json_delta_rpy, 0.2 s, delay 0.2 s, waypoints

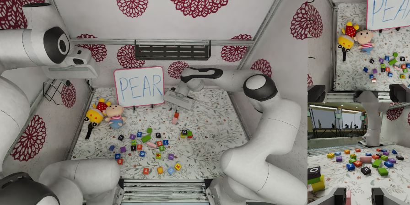R 461 -79 100, -82 43 -39, 46 89 3, 30. L 331 374 466, 0 0 -100, 1 -100 0, 78. Camera -125 62 888, 64 -1 -77, 0 -100 0

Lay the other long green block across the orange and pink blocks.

{"right": {"position": {"x": -53.2, "y": 43.9, "z": 1.4}, "rotation": {"roll": -11.2, "pitch": -17.4, "yaw": -6.9}, "grip": 0.50}, "left": {"position": {"x": -0.4, "y": 0.2, "z": 0.0}, "rotation": {"roll": 0.0, "pitch": -0.2, "yaw": -0.2}}}
